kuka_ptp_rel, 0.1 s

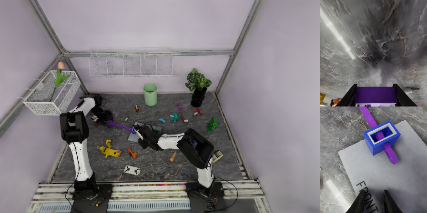R joints 52 110 59 1 3 4, 297 56 26, 45 47 -76, 72 -69 0, 31. L joints 5 130 106 -72 17 -68, 417 294 38, -9 -31 -95, 96 -28 0, 50. Camera -117 -55 878, 63 -1 -77, -2 -100 0

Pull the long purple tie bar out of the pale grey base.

R: PTP_REL {A1 0.02, A2 0.02, A3 0.08, A4 -0.14, A5 0.06, A6 -0.02}
R: GRIP(30.1)
L: PTP_REL {A1 0.40, A2 0.33, A3 0.58, A4 -0.22, A5 -0.15, A6 0.41}
L: GRIP(46.5)
